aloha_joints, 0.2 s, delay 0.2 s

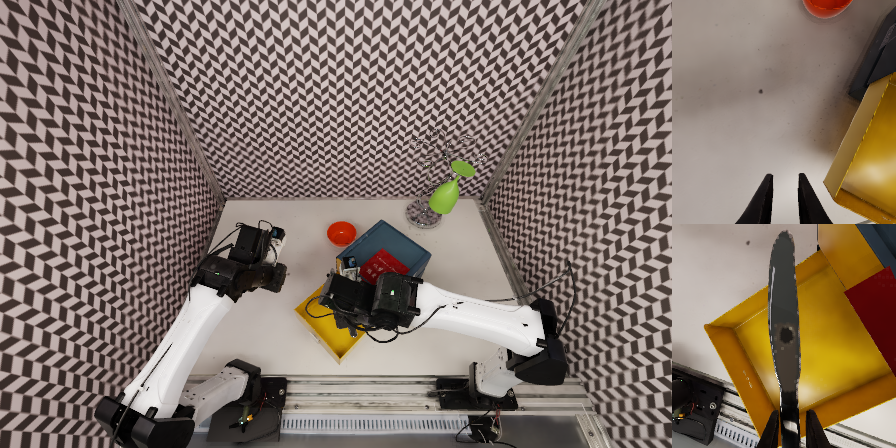R joints 75 94 94 -68 17 58, 149 41 236, 37 27 -89, 26 -95 -18, 14. L joints -19 61 67 -65 -1 0, 245 226 238, 49 -16 -86, -31 -95 0, 15. Camera -113 55 889, 63 2 -78, 1 -100 -2
[-0.334, 1.066, 1.175, -1.130, -0.014, -0.003, 0.16, 1.307, 1.646, 1.647, -1.185, 0.303, 1.019, 0.15]

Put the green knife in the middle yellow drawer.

[-0.334, 1.066, 1.175, -1.130, -0.014, -0.003, 0.16, 1.351, 1.730, 1.653, -1.126, 0.391, 1.192, 0.00]
